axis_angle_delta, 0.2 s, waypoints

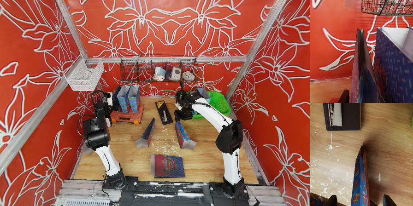R 364 -48 155, 14 13 -98, 30 -95 -8, 57. L 511 427 183, 98 -18 -7, -18 -98 3, 27. Camera -151 72 881, 67 6 -74, 7 -100 -2

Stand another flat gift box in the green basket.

right position: 0.0 0.0 0.0; rotation: -0.52 0.85 -0.01 0.1; gripper: 5.8
left position: 0.2 0.1 0.2; rotation: -0.11 -0.91 0.40 0.3; gripper: 2.4
